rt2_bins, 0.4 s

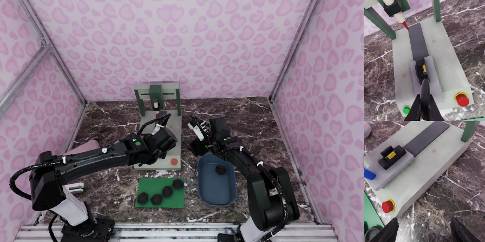R 361 -87 133, 39 62 -68, 77 -62 -13, 67. L 317 62 187, 72 8 -69, -13 -96 -25, 10. Camera -123 -116 898, 62 10 -78, 12 -99 -3

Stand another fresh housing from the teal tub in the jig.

0 136 146 125 162 109 171 72 152 139 124 97 151 160 254
